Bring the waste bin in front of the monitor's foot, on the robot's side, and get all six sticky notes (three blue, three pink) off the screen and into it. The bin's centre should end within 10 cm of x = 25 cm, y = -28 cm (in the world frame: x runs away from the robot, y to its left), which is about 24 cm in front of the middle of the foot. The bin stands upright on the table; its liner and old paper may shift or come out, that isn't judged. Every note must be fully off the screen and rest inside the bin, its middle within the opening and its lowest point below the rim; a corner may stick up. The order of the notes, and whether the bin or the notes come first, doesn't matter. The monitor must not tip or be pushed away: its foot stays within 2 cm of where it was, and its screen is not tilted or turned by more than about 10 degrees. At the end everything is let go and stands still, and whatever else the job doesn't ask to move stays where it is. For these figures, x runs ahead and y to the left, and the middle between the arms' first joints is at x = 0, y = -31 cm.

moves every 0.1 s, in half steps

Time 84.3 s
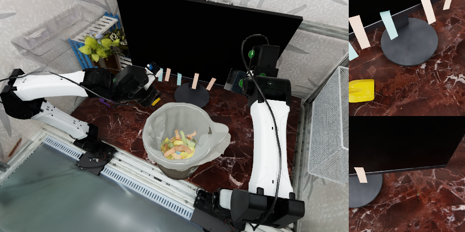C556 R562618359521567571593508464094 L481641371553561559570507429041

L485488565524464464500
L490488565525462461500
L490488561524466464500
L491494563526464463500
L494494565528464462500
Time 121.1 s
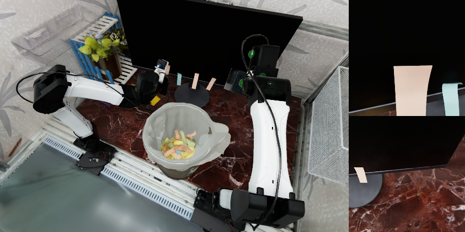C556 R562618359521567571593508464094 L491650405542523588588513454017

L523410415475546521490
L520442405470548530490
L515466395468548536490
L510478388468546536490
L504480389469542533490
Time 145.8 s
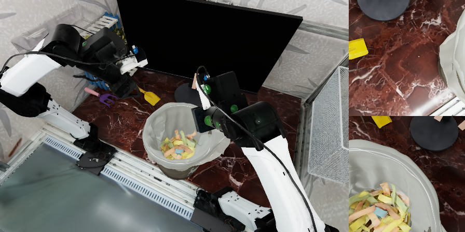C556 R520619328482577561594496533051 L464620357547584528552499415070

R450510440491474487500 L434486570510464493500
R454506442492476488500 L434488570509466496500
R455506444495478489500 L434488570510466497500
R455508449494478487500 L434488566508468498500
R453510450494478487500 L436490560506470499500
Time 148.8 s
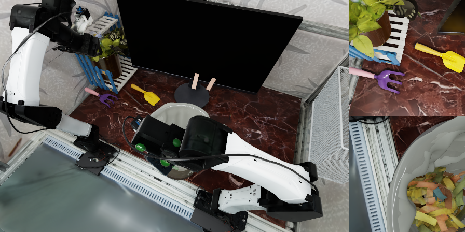C556 R488627301469587539563487577051 L421612397515580557597500474070

L498494505
L498496505
L500498504
hold
hold
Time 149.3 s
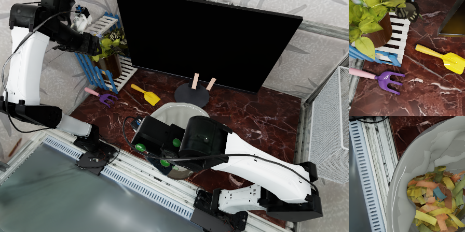C556 R488627301470587539563487577051 L421612397515580558597500474070

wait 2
R488526503
R480548505
R474558506
R474530506503500510500
R476514510505502515500
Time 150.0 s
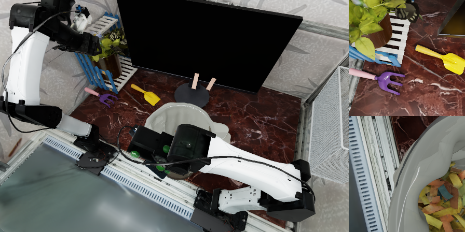C556 R487638302475589538562485577051 L421612398515580558597500474070

R480508510503502516500
R485512510504502513500
R486510512503500512500
R486508512503500510500
R487504511503500510500
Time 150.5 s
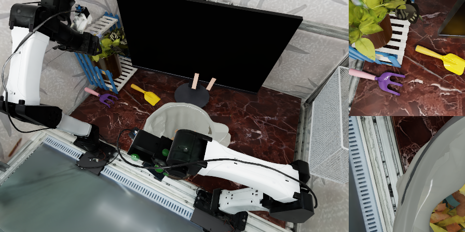C556 R485642302473588538562486577051 L421612398515580558597500474070

R489504510503500510500
R490504507502500508500
R493504508502498508500
R492498506502498508460
R494494505502498508460
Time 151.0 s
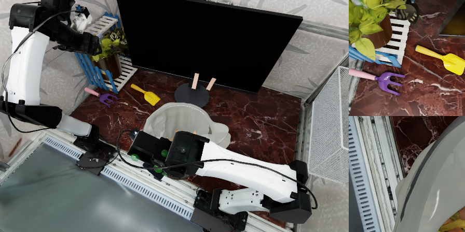C556 R484645303473588539562486577022 L421612398515580558597500474070

R495490503502498508476
R496492502499500507495
R496494500499498507500
R496494500499498507500
R496494500501498506500
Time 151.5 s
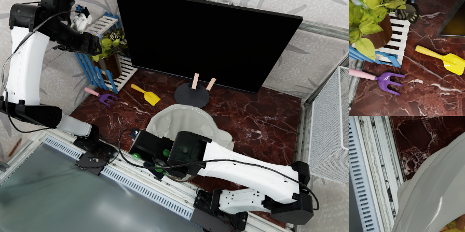C556 R484645304471587539563486577011 L421612398515580558597500474070

R493494499
R493496499500500504504
R491496500
R494496501
R494496501
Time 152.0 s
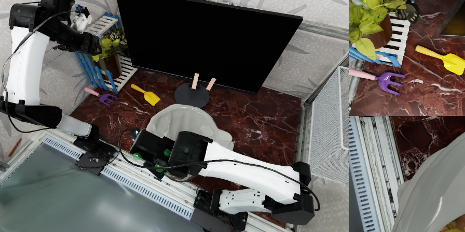C556 R484645304470587539562487577011 L421612398515580558597500474070

R496496500
R496496502
R496496502
R496498502
R496498502
R496498502
R498498501
R498498501
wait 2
R498480501
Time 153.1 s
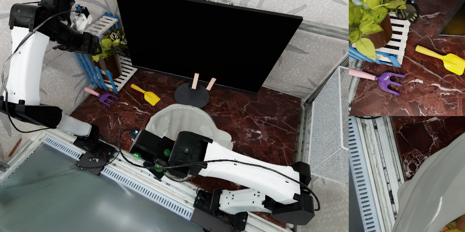C556 R483644304469587539563487577011 L421612398515580558597500474070

R497460504
R483454524
R476460545502504495500
R472484565503506487500
R469500573504504485500
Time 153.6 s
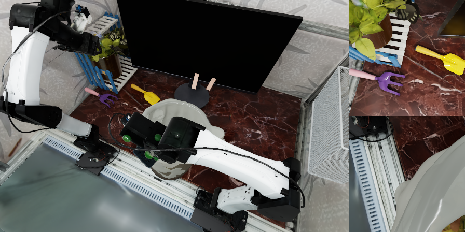C556 R477637309466586538566493575011 L421612398515580558597500474070

R469502573505502487500
R463496574506502490500
R457490577507502492500
R456488577508502494500
R456492579508502494500
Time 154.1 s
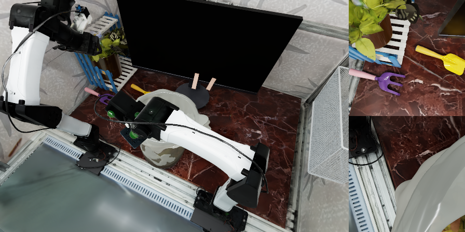C556 R466639325470587539570492571011 L421612398515580558597500474070

R460494578507502492500
R461494575507502492500
R462494572506502490500
R470496566506502490500
R480498554504502489500
